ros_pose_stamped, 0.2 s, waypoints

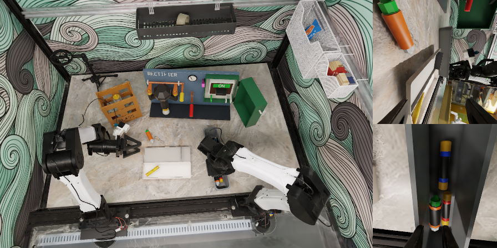R 144 -160 70, 6 4 -100, 7 -100 -3, 21. L 272 169 71, -1 -96 -26, -1 -26 96, 71. Camera -103 -26 992, 46 -2 -89, -7 -100 -1
right_pose: {position: {x: 0.1443, y: -0.1599, z: 0.0695}, orientation: {x: -0.999, y: -0.037, z: -0.033, w: 0.017}}
right_gripper: {position: 0.0214}
left_pose: {position: {x: 0.2721, y: 0.1692, z: 0.0707}, orientation: {x: 0.794, y: -0.006, z: -0.002, w: 0.607}}
left_gripper: {position: 0.0712}

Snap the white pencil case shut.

right_pose: {position: {x: 0.1362, y: -0.1510, z: 0.0995}, orientation: {x: -0.994, y: -0.104, z: -0.023, w: 0.003}}
right_gripper: {position: 0.0157}
left_pose: {position: {x: 0.2721, y: 0.1692, z: 0.0708}, orientation: {x: 0.794, y: -0.005, z: -0.003, w: 0.608}}
left_gripper: {position: 0.0718}
